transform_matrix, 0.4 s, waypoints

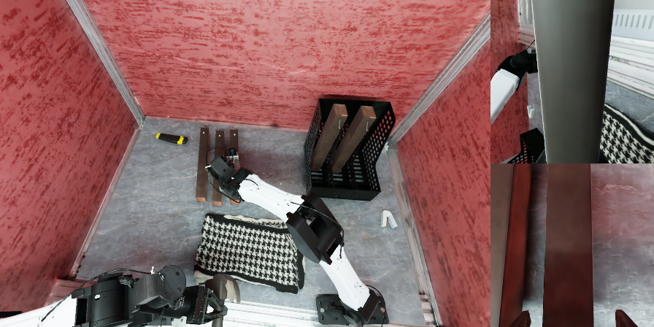R 428 49 58, 59 0 -81, 4 -100 3, 55. L 2 71 214, -15 -76 -63, -1 63 -77, 28. Camera 6 5 853, 52 0 -85, -1 -100 -1
right matrix: 0.810 0.041 0.585 0.428 0.050 -0.999 0.001 0.049 0.585 0.028 -0.811 0.058; gripper: 0.055
left matrix: -0.988 -0.008 -0.154 0.002 0.114 0.635 -0.764 0.071 0.103 -0.773 -0.626 0.214; gripper: 0.028

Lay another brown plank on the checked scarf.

right matrix: 0.802 0.042 0.595 0.430 0.043 -0.999 0.013 0.051 0.595 0.016 -0.803 0.031; gripper: 0.056
left matrix: -0.988 -0.007 -0.154 0.002 0.115 0.634 -0.765 0.071 0.103 -0.773 -0.625 0.214; gripper: 0.000
